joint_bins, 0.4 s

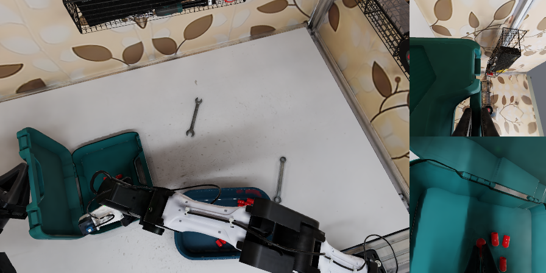R joints 56 137 98 -8 0 -52, 344 197 30, 39 58 -72, 83 11 54, 3. L joints 22 102 38 68 65 -97, 406 310 214, 73 -68 5, 0 7 100, 14. Camera 159 -4 768, 35 -10 -93, -29 -96 0

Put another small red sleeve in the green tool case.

128 128 128 128 128 129 65 128 128 128 128 128 128 0
